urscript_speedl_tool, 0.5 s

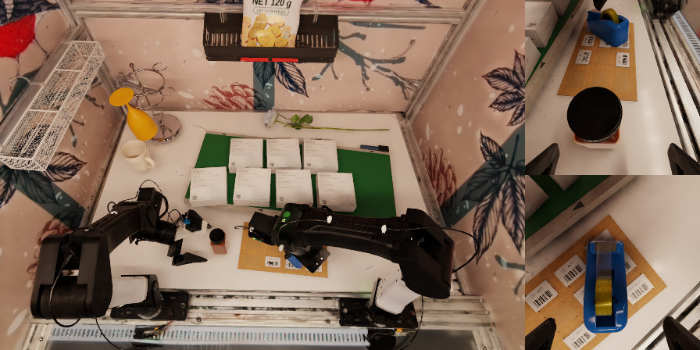R 124 786 277, 29 93 25, 70 -3 -71, 94. L -153 800 290, 83 55 -3, -2 -2 -100, 94. Camera 886, 1 84 54, 100 -1 0

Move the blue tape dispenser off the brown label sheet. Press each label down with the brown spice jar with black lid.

speedl(in_tool([-0.013, -0.001, 0.057, 0.00, 0.00, 0.00]), a=5) # right
rq_move(0) # right
speedl(in_tool([0.001, -0.001, 0.044, 0.01, 0.01, -0.01]), a=5) # left
rq_move(0) # left
